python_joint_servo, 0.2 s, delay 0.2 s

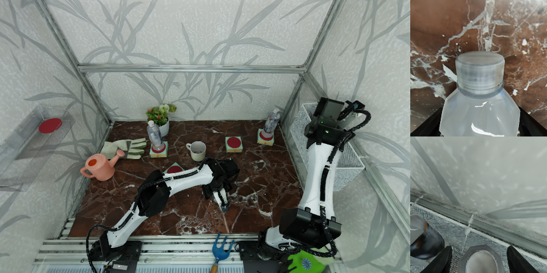R joints -22 86 102 -50 39 22, 320 -550 397, 36 -82 -44, -91 -41 1, 63. L joints -60 137 117 -62 0 101, 240 -122 25, 3 -9 -100, -31 94 -10, 84. Camera -114 -55 896, 63 -1 -77, 0 -100 1
right.servo_j([-0.387, 1.496, 1.786, -0.871, 0.683, 0.383])
right.gripper.move(0.063)
left.servo_j([-1.043, 2.399, 2.038, -1.084, -0.006, 1.766])
left.gripper.move(0.084)

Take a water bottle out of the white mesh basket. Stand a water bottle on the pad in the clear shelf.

right.servo_j([-0.387, 1.496, 1.787, -0.871, 0.684, 0.383])
right.gripper.move(0.000)
left.gripper.move(0.013)
